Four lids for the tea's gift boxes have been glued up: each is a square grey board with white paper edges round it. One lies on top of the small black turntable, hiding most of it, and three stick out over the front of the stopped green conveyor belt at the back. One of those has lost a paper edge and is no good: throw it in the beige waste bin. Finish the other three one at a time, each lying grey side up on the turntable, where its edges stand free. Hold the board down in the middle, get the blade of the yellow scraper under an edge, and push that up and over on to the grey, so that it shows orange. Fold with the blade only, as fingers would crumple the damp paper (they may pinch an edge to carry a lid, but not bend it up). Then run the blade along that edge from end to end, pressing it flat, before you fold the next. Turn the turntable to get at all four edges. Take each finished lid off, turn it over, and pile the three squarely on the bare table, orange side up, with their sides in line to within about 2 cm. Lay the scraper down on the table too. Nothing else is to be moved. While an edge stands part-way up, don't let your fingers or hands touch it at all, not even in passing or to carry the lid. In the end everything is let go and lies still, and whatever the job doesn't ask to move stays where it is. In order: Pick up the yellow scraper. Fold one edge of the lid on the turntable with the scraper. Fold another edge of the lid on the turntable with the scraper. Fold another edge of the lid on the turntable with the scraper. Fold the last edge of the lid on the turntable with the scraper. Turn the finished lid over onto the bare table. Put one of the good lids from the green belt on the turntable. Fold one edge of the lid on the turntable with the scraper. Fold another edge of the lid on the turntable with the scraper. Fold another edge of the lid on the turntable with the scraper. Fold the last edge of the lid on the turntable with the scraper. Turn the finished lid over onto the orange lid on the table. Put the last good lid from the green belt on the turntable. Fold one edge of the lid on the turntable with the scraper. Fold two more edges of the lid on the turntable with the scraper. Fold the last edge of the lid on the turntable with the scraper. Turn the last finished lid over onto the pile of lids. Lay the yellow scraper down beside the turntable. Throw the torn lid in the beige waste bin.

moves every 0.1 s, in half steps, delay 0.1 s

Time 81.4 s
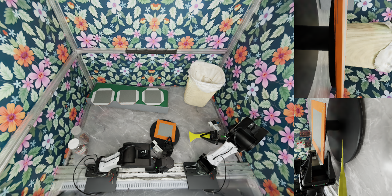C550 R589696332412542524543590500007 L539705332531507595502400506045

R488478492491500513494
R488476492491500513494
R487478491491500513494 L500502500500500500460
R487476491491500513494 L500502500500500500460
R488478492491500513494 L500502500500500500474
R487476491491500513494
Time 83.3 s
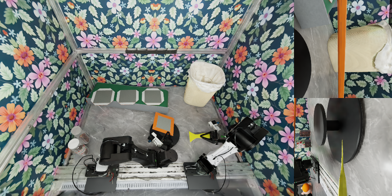C550 R590696332412542524543590500007 L533687337526514596532406505003

R487476491489502512494 L384500542500496646497
R487476491489500512494 L370500533494500649497
R487476491489500512494 L363496526490502651497
R487476491491500513494 L352494520486504650497
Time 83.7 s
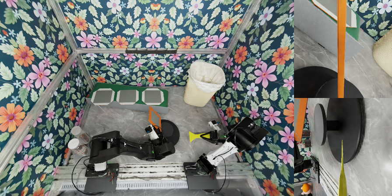C550 R590696332412542524543590500007 L516689344508528596585448508003

R487476491491500513494 L346492514480504650497
R487478491491500513494 L337490506476506649497
R487478491491500513494 L334486498470508647497
R487478491491500513494 L332484491464508644497
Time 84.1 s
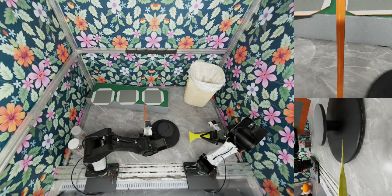C550 R590696332412542524543590500007 L494692347485537592598518508003

R487478491491500513494 L327488484458510644497
R487478491491500513494 L328494477454510643497
R487478491491500513494 L335494473450510639497
R487478491491500513494 L365500475455508615497
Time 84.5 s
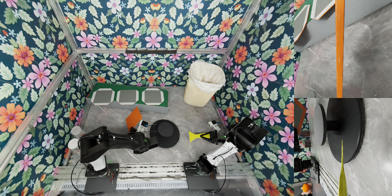C550 R590696332412542524543590500007 L470693346461539584564577494003

R487478491491500513494 L392510480462508595497
R487478491491500513494 L432528486476508564497
R487478491491500513494 L460544491486506543497
R487478491491500513494 L483542498496506523497
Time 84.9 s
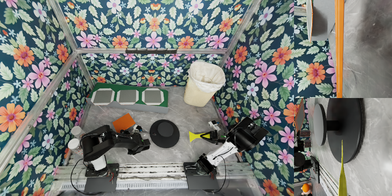C550 R590696332412542524543590500007 L455698343446535577525594476003

R487478491491500513494 L495538503502506510497
R487478491491500513494 L499516504506504502497
R487478491491500513494 L499502504507504501497
R487478491491500513494 L499490504507504501497
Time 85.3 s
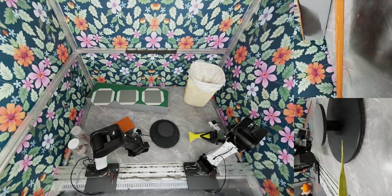C550 R590696332412542524543590500007 L454705343445534576519594472003

R487478491491500513494 L496488505507504501497
R487478491491500513494 L495486503507504504497
R487478491491500513494 L493486502506504505497
R487478491491500513494 L495484503507504504497
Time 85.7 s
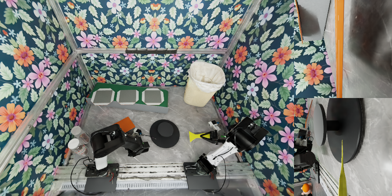C550 R590696332412542524543590500007 L454706343445534576520594472003

R487478491491500513494 L497484503507504504497
R487478491491500513494 L499484504506502502497
R487478491491500513494 L500486503
R487478491491500513494 L502490501
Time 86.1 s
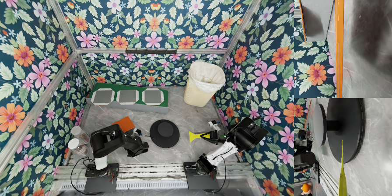C550 R590696332412542524543590500007 L453704343445531578518595474003

R487478491491500513494 L502494501
R487476491491500513494
R487476491489502512494
R487478491489502512494
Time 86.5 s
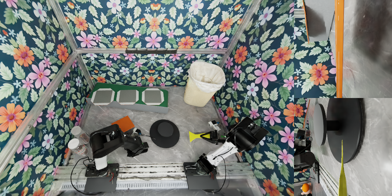C550 R590696332412542524543590500007 L453704343445531578517595475003

R487478491489500512494
R487476491489500512494
R488476492489502512494
R488478492489502512494
R488478492491502513494
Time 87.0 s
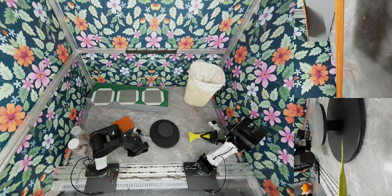C550 R589696332412542524543590500007 L454703343446531578518595475003

R488478492492500512494
R488476492492500512494 L500514500
R488478492492500512494 L500524500
R488478492492500512494 L500540500
R488478492492500512494 L498554499
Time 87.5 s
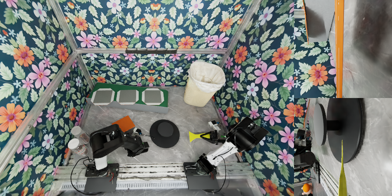C550 R589696332412542524543590500007 L454705344446531578518595475003

R488478492492500512494 L497554497497500500508
R488478492492500512494 L495546496
R488478492492500512494 L495540496491500492514
R488478492492500512494 L495538493482500490506
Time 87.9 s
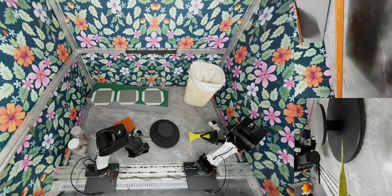C550 R589696332412542524543590500007 L455710344446531578520595475007

R488478492492500512494 L495540490472500486509
R488478492492500512494 L501538490467500479500
R488478492492500512494 L507534483466502481510
R488478492492500512494 L513532476466502484507
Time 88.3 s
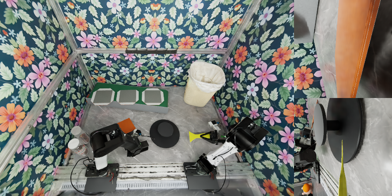C550 R589696332412542524543590500007 L454712344448541575526591469017

R488478492492500512494 L520520465474502490506
R488478492492500512494 L523508456478502494500
R488478492492500512494 L527486451484502497500
R488478492492500512494 L522472450489498498500
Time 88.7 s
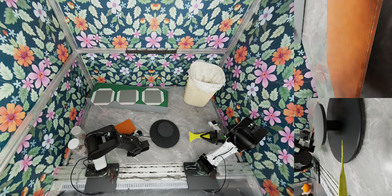C550 R589696332412542524543590500007 L458712340452550572530587460023

R488478492492500512494 L511444454490496499508
R488478492492500512494 L503422457490494502508
R488478492491500513494 L496416462490494502508
R488478492491502513494 L492420464490494505500
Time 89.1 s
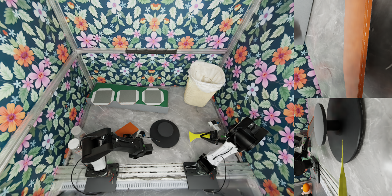C550 R589696332412542524543590500007 L463700336455552573534585460032

R488478492489502512494 L504450480480488498500
R488478492489500512494 L522474496470482489500
R487478491489500512494 L561488522457476470500
R488478492489500512494 L586494541448474457500
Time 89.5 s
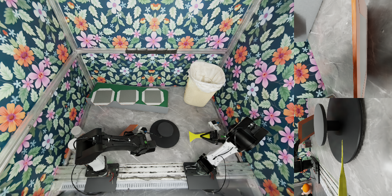C550 R589696332412542524543590500007 L468690337455561565545579458034

R489478491489502512494 L612500561444482446495
R489478491489502512494 L627508571445490438495
R489478491489500512494 L633514588452502434479
R487478491491500513494 L640516599460510430482
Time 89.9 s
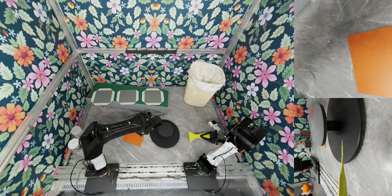C550 R589696332412542524543590500007 L483685351469583546572552454022

R487478491491500513494 L636514614471518430483
R487478491491500513494 L634510626483524429492
R487478491491500513494 L624504641494528428492
R487478491491500513494 L616498653504532429500
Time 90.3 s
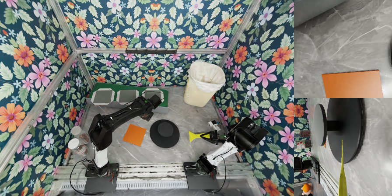C550 R589696332412542524543590500007 L496685371496592538584524450000

R487478491491500513494 L604492663514536430500
R487478491491500513494 L595486671524538430500
R487478491491500513494 L577480676537542434500
R487478491491500513494 L563474680545544436500
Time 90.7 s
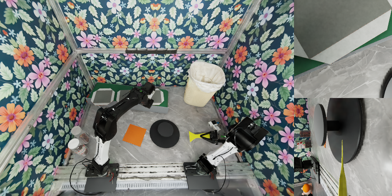C550 R589696332412542524543590500007 L501684397524587543584504446000

R487478491491500513494 L542468683554546441500
R487478491491500513494 L529462685560548446500
R487478491491500513494 L512474678558544455500
R487478491491500513494 L501488669553542464500
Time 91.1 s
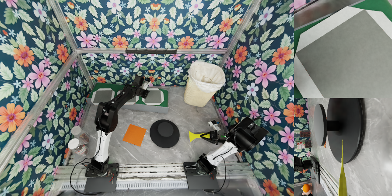C550 R589696332412542524543590500007 L498685421544572553579497439000

R487478491491500513494 L498510642541536475500
R487478491491500513494 L496528616531532482500
R487478491491500513494 L510536570522528487500
R487478491492500512494 L524538537516526490500
